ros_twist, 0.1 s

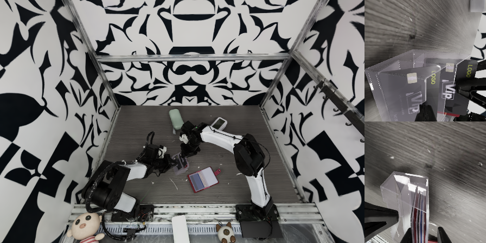R 282 45 67, -13 35 -93, 35 -86 -37, 24. L 245 101 47, 27 -77 -58, 20 -55 81, 0. Camera -122 64 896, 62 0 -78, 0 -100 0

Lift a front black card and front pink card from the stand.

right_twist: {linear: {x: 0.000, y: 0.000, z: 0.000}, angular: {x: 0.00, y: 0.00, z: 0.00}}
right_gripper: {position: 0.023}
left_twist: {linear: {x: -0.001, y: 0.006, z: -0.006}, angular: {x: 0.03, y: 0.03, z: 0.07}}
left_gripper: {position: 0.000}
